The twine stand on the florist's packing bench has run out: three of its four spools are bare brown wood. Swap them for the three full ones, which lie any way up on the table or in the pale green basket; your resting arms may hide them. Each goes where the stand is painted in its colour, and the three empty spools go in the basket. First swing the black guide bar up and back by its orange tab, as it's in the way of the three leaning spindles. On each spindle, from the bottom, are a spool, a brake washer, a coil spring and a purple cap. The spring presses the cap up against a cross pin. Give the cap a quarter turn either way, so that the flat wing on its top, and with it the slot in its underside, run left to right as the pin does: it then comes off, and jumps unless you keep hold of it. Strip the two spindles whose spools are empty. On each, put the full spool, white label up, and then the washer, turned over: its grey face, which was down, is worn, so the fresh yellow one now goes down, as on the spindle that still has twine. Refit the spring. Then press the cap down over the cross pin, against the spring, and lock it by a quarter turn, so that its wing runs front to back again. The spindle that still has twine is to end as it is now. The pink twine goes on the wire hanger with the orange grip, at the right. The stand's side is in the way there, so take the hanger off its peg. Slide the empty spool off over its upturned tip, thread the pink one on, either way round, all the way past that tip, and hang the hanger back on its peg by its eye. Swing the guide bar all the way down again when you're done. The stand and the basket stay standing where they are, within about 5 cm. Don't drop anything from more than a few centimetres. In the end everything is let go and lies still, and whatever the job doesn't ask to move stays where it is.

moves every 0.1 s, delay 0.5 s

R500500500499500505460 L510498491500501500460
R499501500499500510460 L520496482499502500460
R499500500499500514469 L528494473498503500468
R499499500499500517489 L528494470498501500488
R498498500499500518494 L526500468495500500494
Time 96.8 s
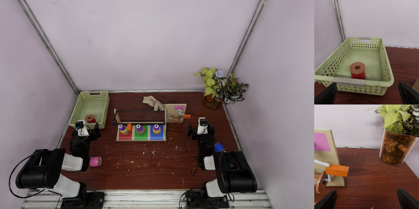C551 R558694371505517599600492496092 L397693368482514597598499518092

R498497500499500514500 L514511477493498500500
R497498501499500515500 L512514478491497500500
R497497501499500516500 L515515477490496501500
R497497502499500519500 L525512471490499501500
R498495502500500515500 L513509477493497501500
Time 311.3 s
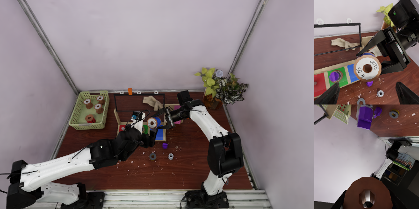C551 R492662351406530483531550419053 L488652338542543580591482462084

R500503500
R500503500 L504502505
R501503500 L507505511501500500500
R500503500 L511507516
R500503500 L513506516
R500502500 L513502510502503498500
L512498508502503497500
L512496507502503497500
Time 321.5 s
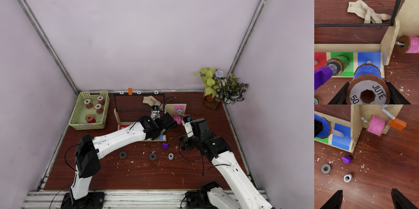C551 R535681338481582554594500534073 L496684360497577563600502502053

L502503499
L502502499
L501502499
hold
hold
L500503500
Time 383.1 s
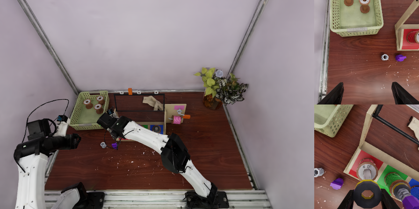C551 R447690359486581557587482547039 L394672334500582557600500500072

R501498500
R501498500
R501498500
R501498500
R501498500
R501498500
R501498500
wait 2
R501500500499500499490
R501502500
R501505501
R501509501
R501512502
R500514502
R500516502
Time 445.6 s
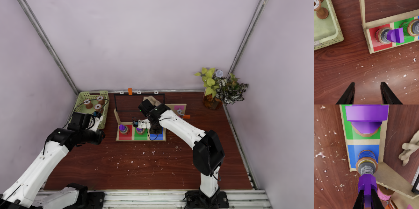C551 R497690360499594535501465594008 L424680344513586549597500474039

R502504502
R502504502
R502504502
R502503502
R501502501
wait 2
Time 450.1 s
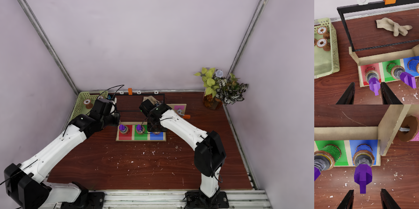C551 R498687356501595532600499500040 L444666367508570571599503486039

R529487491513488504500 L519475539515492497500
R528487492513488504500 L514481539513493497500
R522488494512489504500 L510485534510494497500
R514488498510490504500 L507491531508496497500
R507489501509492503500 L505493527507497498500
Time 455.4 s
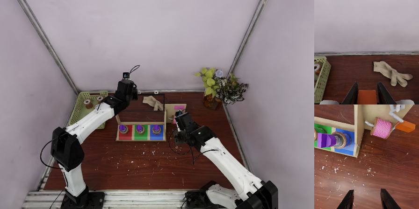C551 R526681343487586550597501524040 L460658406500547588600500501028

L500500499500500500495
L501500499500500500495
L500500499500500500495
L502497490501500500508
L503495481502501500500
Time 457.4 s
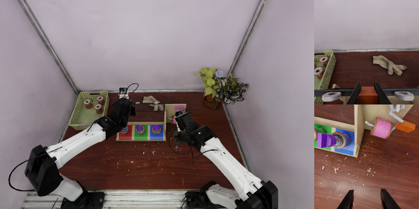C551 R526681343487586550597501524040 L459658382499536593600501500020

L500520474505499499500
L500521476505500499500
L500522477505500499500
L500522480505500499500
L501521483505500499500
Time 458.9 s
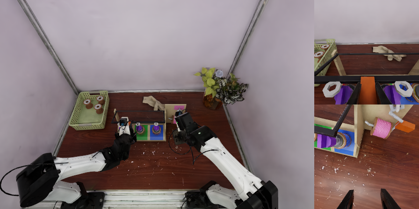C551 R526681343487586550597501524040 L459679360499523597600500501020

L501517492
L501515492
L501513493
L501512493498501503500
L501511493498501503500
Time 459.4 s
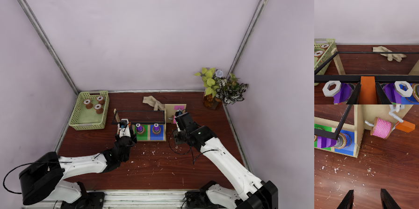C551 R526681343487586550597501524040 L459681359499520598600499502020

L501511493498501503500
L501511493498501503500
L500510494498501503500
L500508496
L500507497
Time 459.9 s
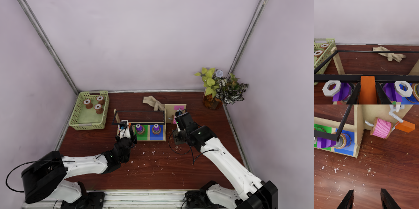C551 R526681343487586550597501524040 L459682359499519598600498502020

L500507497
L500507497
L500507497
L500507498
L500507498
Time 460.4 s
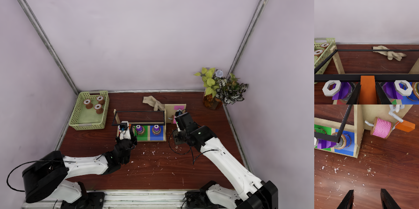C551 R526681343487586550597501524040 L460683358499519598600499502020

L500507498
L500507498
L500507498
L500507498
L500506498498501502523
L500507498498501502523
L500502501499500500514
L499493505502499497500
L499490505502499496500
L501490504502499497500
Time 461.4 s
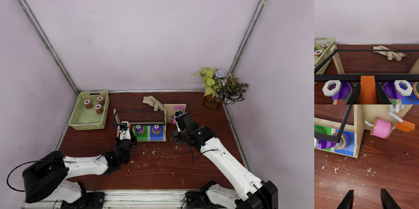C551 R526681343487586550597501524040 L460684357499519598600499501025

L500488493502499497500
L500486482502499497500
L492485472499500498500
L484488466495501500500
L466497474488502504500
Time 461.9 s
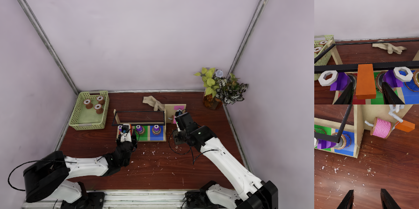C551 R526681343487586550597501524040 L460688356500523597600503499042

L456505482482503508500
L452513487477507511500
L454519487473510513500
L461518486472513512500
L470515485474515511500
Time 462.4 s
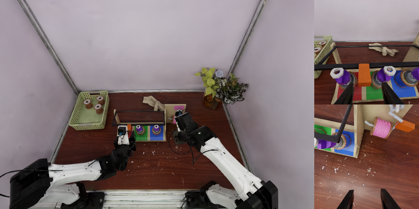C551 R526681343487586550597501524040 L460680348505522597600496496042

L480515485478515509500
L486515485481514508500
L489512486484513507500
L490506489487511505500
L492501491490510504500
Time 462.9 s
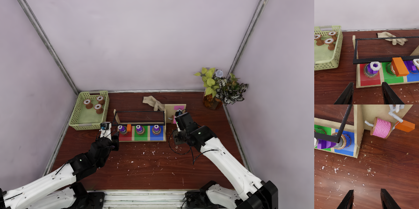C551 R526681343487586550597501524040 L440677346507543590600499493042

L494499492492509503500
L498499494495508502500
L497498494496507502500
L496497495496506502500
L494495497496505502500
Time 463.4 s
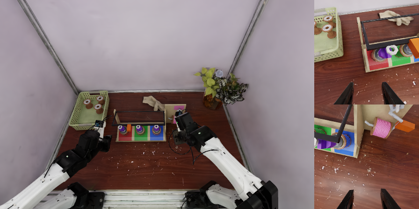C551 R526681343487586550597501524040 L432681343511562578599502484043

L495494497497505502500
L498497497498505501500
L500498497499504501500
L501498498499503501500
L501497499
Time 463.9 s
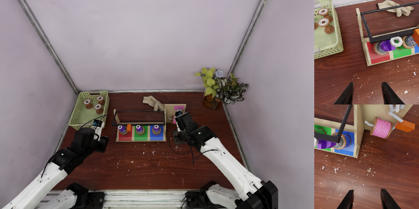C551 R526681343487586550597501524040 L429682342514568572598503479043

L501496500
L501495500
L501496501
L500498500
hold
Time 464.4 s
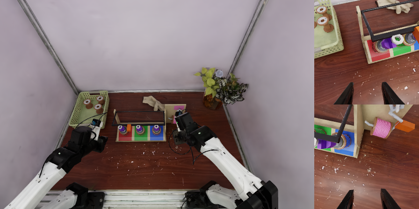C551 R526681343487586550597501524040 L428681341515570569597502476043

hold
hold
hold
hold
hold
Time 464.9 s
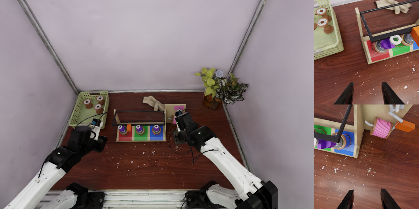C551 R526681343487586550597501524040 L428680341516570570597503475043

hold
hold
hold
hold
hold
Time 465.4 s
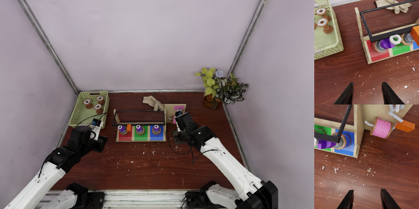C551 R526681343487586550597501524040 L428680341516570569597503475043

hold
hold
hold
hold
hold
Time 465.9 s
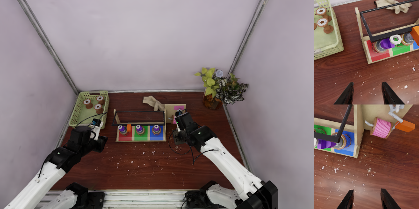C551 R526681343487586550597501524040 L428680341516570569597503475043

done
